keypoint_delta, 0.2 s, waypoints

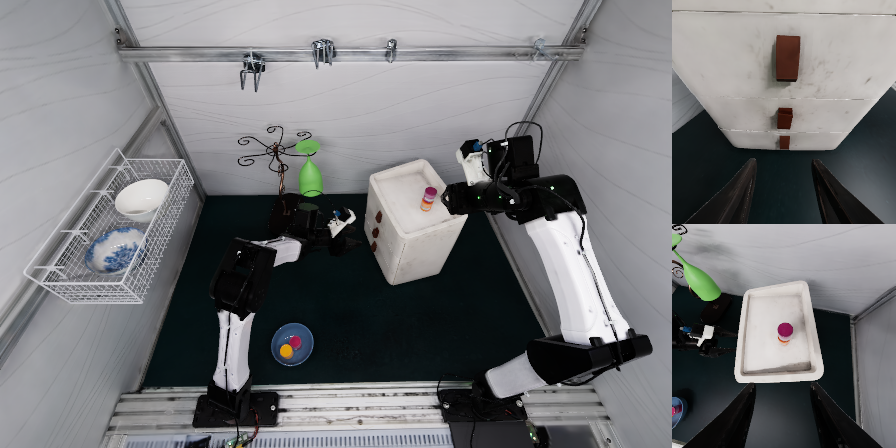R 284 494 502, -16 70 70, 97 0 22, 54. L 61 754 583, 91 32 27, 29 -2 -96, 55. Camera 879, 0 76 64, 100 0 0

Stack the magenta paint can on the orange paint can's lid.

R500503503497500498506501499 L501500498501501499497500507
